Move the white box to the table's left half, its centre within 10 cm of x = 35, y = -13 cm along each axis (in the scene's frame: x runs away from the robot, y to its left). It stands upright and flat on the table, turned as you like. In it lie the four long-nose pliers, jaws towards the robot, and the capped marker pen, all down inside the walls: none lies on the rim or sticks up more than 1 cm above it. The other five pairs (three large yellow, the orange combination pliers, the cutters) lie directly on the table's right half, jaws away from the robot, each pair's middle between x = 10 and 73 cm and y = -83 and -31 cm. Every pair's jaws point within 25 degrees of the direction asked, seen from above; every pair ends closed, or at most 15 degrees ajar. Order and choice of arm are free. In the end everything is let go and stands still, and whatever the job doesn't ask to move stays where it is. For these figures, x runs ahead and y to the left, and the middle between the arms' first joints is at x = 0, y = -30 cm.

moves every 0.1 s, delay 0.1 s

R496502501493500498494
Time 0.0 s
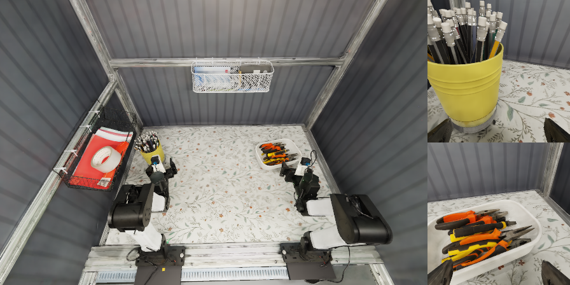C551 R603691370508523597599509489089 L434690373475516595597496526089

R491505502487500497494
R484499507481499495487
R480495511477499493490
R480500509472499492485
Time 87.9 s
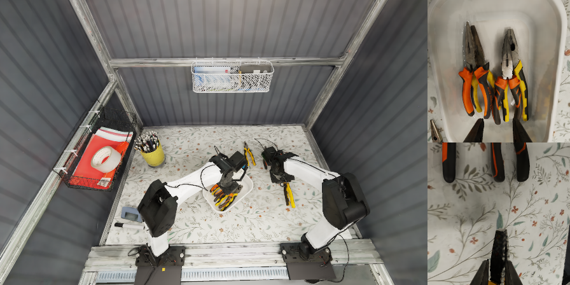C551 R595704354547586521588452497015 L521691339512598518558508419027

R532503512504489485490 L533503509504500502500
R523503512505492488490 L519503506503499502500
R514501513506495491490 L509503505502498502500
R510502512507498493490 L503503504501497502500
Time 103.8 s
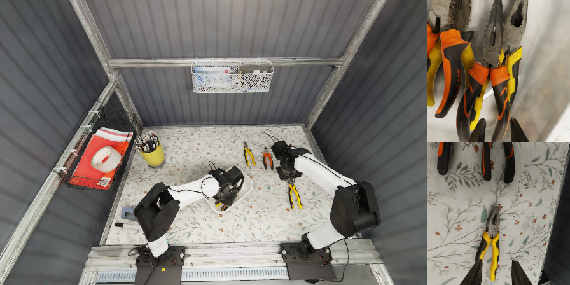C551 R598693353542588520589456508028 L517706328516598510586491450023

L504509498499501499500
L503510497
L502512496
L502511495
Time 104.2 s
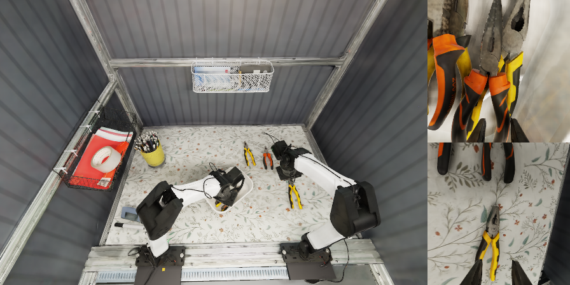C551 R598693353542588520589456508028 L518708328517598510586491450023

L501512495
L501509495
L501506495
L501503495
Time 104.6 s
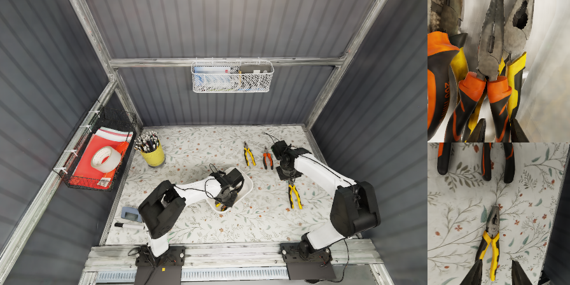C551 R598693353542588520589456508028 L518711328517598510586490450023

L501502495
L501502495
L501502495
L500502496
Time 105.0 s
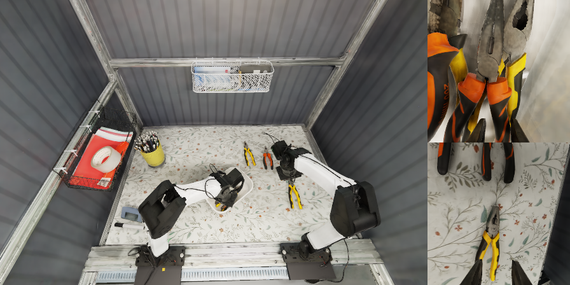C551 R598693353542588520589456508028 L518711328517598510586490450023

L500501497
L500501498
hold
hold
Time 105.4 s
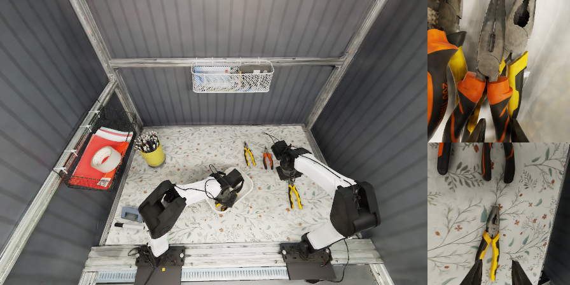C551 R598693353542588520589456508028 L518712328517598510586490450023

L500500498499500500477
L499500498498500501477
L497488499500500502485
L496475500500499503485
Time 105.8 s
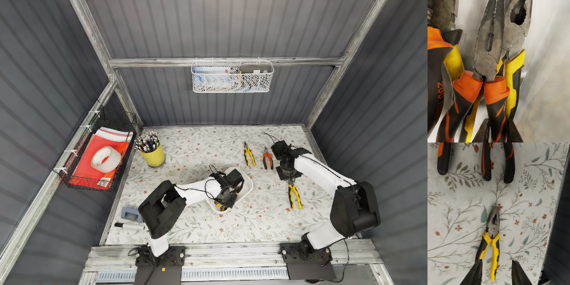C551 R598693353542588520589456508028 L518712327517598509586489449015

L496464502507498509485
L498455506513497513490
L500453509519498516490
L497454510521497518490
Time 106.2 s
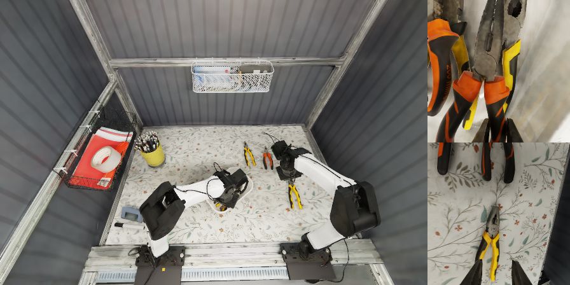C551 R598693353542588520589456508028 L519703325506599513586501448015

L490458512522495520490
L486461512523494523490
L487467511521494521490
L489470511519495519490
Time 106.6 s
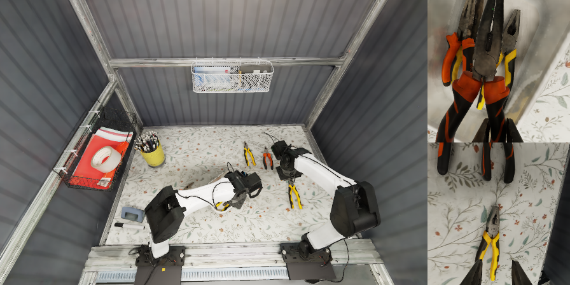C551 R598693353542588520589456508028 L521693325490595531584525452015

L490476511515496513490
L490481512511497508490
L490486510508497505490
L493487510507498504490
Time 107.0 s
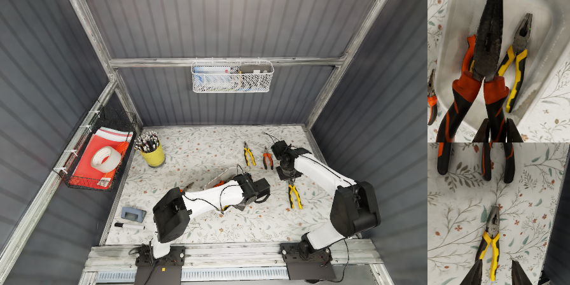C551 R598693353542588520589456508028 L520690325481591537582535455015

L495488510507498502490
L497488510506499502490
L498490509505499501490
L499492506504499501490
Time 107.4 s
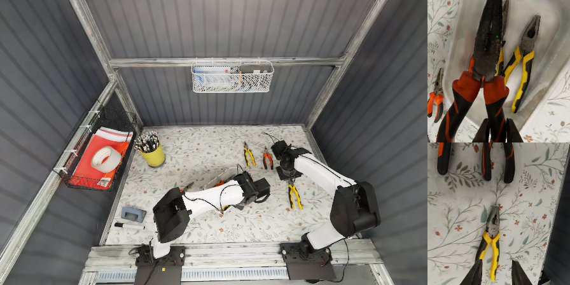C551 R598693353542588520589456508028 L519689326479589540582538457015

L498497504
L498500502
hold
hold
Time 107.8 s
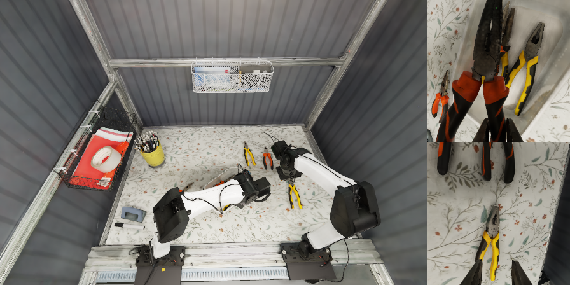C551 R598693353542588520589456508028 L519687328478588542581540458015

hold
L489498502499501499490
L478495503500502499490
R500500499 L464495504500503499490
R500500499500501501500 L458490504500504497490
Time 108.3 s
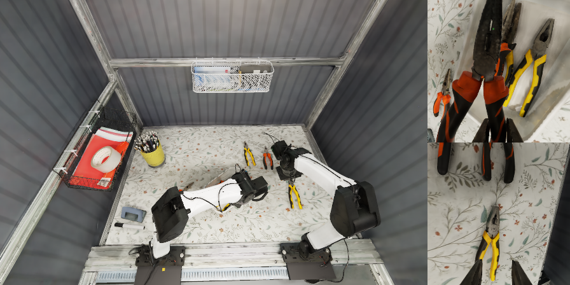C551 R598693353542588520589456508028 L512689329475588541581542459015

L463488504501505496490
R491500497502505503500 L464491505501505496490
R483500494503508504500 L465496503501506497490
R477500492503511506500 L463499503500506498490
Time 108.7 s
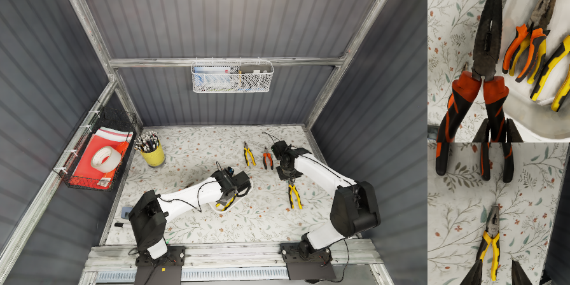C551 R597693353542588520590456503028 L498686330476588541581541459015

R467500490503512507500 L463499503500506498490
R462499490503514509500 L464498503501506497490
R458497492504515509500 L464500502500506497490
R457496492505516510506 L464500502500505497490
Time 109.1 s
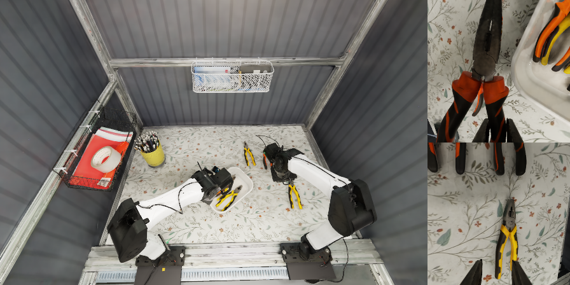C551 R587694350539590519592462492028 L482686331474587541581543459015

R458496491504518510506 L465501502500505496490
R458497489504518510500 L466502502500505496490
R456497489503519510500 L469502501500505495490
R454497488503519510500 L473502502500505495490
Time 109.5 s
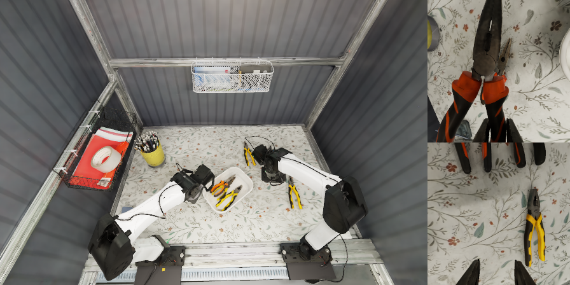C551 R574694348534592518593471476034 L467686332472587540582543462015

R458497489502517509500 L481502503500505495490
R458497488502518509506 L494502502501506495490
R458496487502519509506 L505502502501507495490
R460496487502518508500 L510502502501507495490
